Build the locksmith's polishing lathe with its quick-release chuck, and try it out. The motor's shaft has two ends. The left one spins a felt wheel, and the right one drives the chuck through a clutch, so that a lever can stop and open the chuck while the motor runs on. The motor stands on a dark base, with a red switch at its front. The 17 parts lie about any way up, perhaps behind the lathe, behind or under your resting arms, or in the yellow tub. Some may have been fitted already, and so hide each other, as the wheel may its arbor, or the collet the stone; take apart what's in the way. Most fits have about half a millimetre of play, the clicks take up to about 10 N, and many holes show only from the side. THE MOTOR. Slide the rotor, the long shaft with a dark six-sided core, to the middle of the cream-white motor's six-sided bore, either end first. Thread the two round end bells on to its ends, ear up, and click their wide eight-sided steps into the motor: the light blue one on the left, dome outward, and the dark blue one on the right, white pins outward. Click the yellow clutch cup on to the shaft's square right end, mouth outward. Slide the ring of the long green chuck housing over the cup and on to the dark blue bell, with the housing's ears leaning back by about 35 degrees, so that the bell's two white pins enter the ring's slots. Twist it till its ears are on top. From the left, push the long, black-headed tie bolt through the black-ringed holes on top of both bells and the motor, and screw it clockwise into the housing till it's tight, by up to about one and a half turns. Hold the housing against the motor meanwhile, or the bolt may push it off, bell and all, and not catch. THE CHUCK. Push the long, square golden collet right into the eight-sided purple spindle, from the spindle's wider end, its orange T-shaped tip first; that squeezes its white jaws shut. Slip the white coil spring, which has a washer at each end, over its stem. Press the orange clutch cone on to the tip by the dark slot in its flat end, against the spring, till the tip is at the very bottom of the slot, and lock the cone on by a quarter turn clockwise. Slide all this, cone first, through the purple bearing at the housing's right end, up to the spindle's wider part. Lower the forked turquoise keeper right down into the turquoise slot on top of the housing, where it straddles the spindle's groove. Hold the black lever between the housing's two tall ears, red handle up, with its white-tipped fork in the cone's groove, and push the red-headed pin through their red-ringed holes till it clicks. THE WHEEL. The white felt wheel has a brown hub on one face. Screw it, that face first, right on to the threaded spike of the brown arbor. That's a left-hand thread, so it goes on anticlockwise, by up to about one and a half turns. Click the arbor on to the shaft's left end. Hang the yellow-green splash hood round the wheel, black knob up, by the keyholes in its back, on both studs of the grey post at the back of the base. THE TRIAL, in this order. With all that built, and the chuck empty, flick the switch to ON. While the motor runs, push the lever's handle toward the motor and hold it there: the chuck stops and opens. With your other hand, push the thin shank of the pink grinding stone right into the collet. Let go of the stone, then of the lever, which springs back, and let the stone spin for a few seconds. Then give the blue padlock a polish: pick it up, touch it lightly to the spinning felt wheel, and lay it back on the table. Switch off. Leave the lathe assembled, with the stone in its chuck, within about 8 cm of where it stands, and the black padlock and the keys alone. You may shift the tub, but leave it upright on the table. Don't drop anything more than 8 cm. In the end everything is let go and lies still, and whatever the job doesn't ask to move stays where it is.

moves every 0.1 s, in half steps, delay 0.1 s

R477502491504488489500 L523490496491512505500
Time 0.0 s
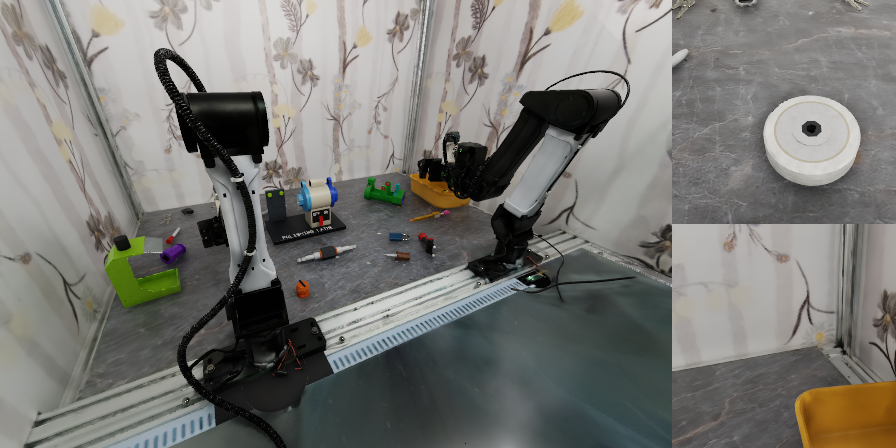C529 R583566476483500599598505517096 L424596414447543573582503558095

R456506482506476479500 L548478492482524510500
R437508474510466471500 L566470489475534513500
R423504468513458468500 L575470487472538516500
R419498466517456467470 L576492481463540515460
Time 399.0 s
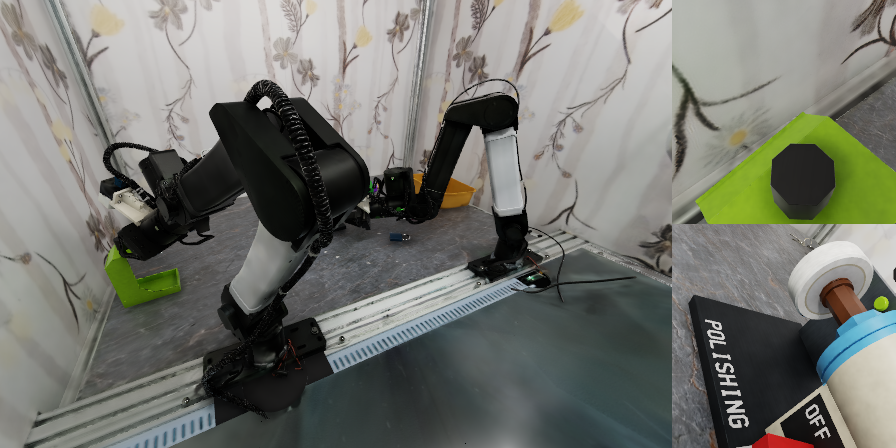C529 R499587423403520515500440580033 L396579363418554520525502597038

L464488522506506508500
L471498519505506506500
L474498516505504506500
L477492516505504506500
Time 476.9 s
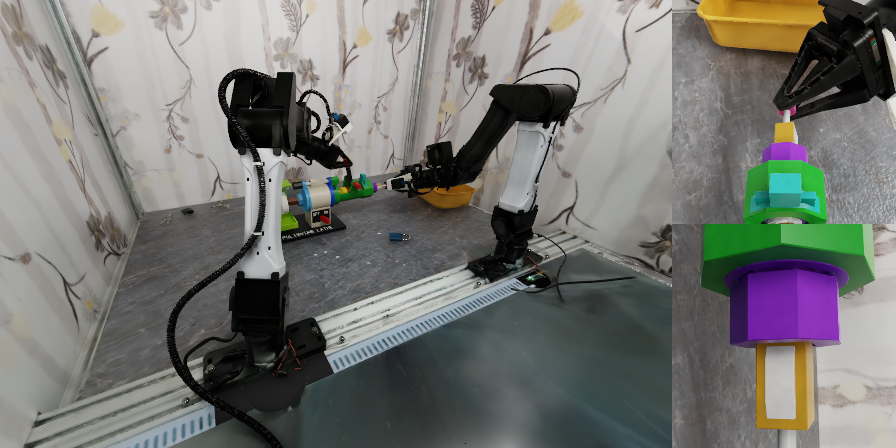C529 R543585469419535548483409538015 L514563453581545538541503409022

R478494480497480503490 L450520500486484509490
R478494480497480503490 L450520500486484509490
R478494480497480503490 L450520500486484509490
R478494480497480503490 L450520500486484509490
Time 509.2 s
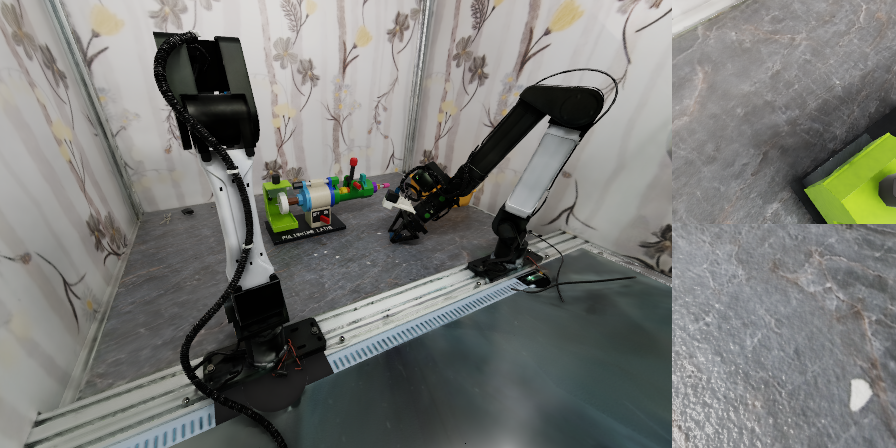C529 R541607422428569502507505600053 L436548434520571568597494479035

R503502497
R503502497
R503502497
R503502497
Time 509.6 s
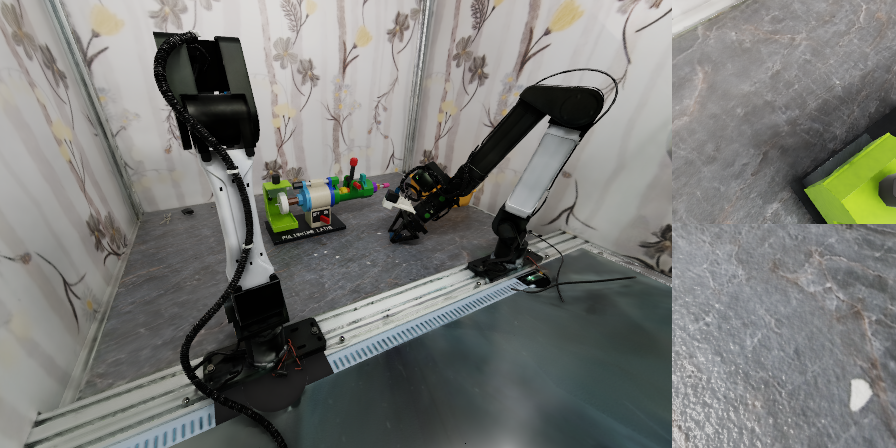C529 R541607422428569502507505600053 L436548434520571568597494479035

R503502497
R503502497499500498460
R503502497499500498460
R502502499499500498463
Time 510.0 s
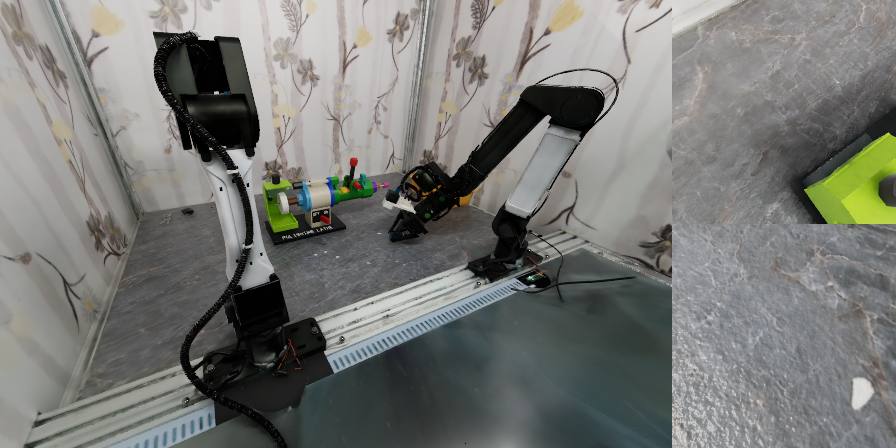C529 R541607422428569502507505600037 L436548434520571568597494479035

R502502499499500498463
R502502499500500500463
hold
hold
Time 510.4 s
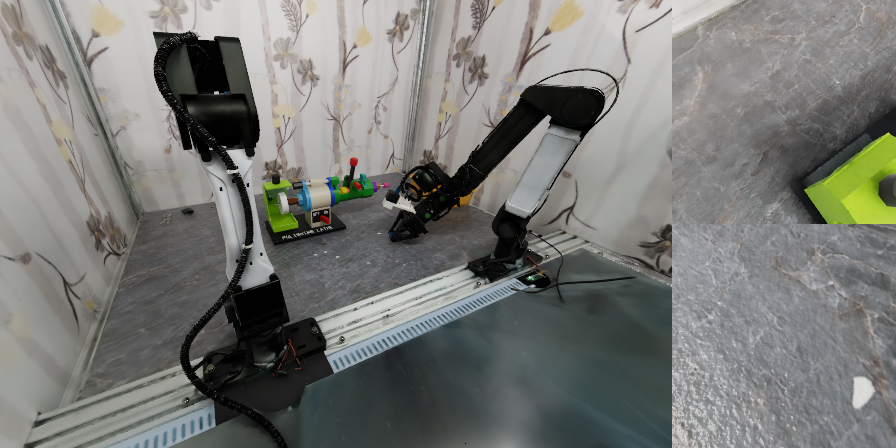C529 R541607422428569502507505600037 L436548434520571568597494479035

hold
hold
hold
hold
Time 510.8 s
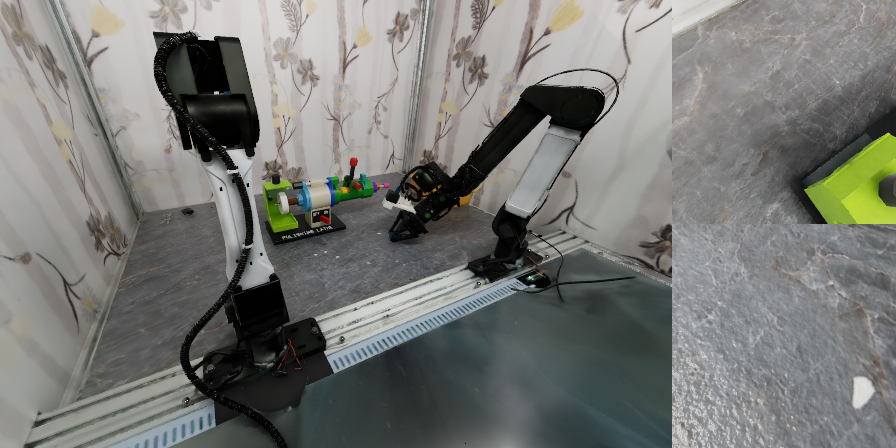C529 R541607422428569502507505600037 L436548434520571568597494479035

hold
hold
hold
hold
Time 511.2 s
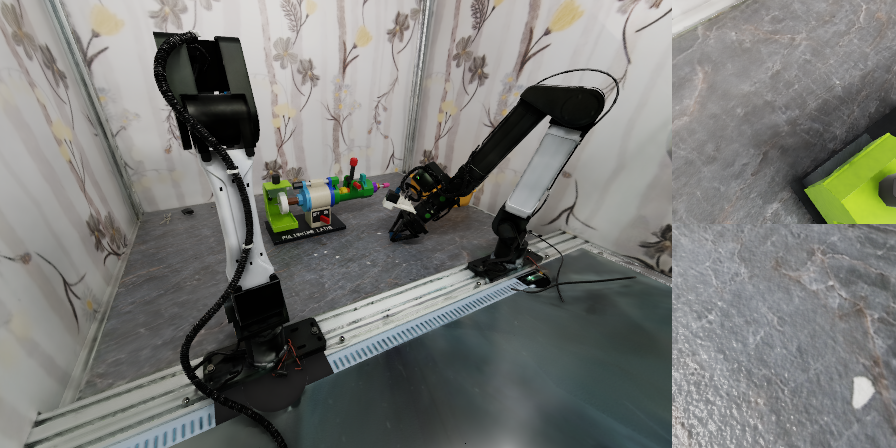C529 R541607422428569502507505600037 L436548434520571568597494479035

R480468498500508500490
R459432498500516500490
R431426498501528502490
R404424513505540506490
